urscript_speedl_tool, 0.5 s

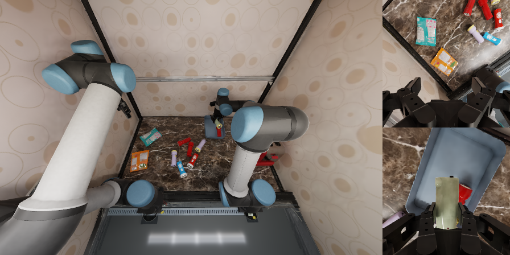R 220 740 693, 0 100 1, 94 -1 34, 34. L -343 416 444, 0 100 0, 77 0 -64, 85. Camera 884, 0 77 64, 100 0 0

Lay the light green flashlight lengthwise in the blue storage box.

speedl(in_tool([0.099, 0.067, 0.026, 0.00, 0.01, 0.42]), a=5) # right
rq_move(255) # right
speedl(in_tool([0.000, 0.000, 0.000, 0.00, 0.00, 0.00]), a=5) # left
rq_move(0) # left
